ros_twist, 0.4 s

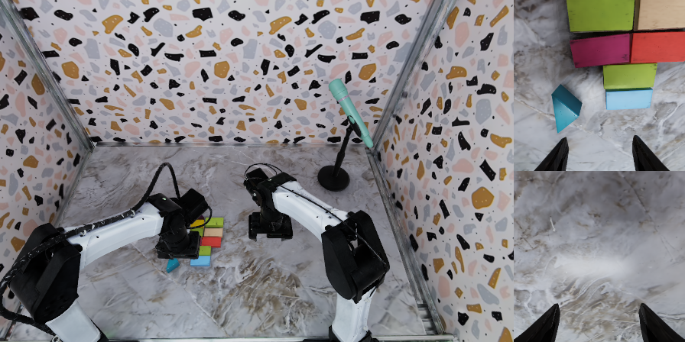R 290 -127 91, 0 0 -100, 0 -100 0, 74. L 243 117 76, 4 0 -100, -3 -100 0, 57. Camera -129 -63 897, 64 -3 -77, -2 -100 3

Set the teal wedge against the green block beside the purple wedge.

right_twist: {linear: {x: 0.000, y: 0.000, z: -0.001}, angular: {x: 0.00, y: 0.00, z: 0.00}}
right_gripper: {position: 0.075}
left_twist: {linear: {x: -0.009, y: 0.061, z: -0.036}, angular: {x: -0.01, y: -0.13, z: -0.08}}
left_gripper: {position: 0.053}
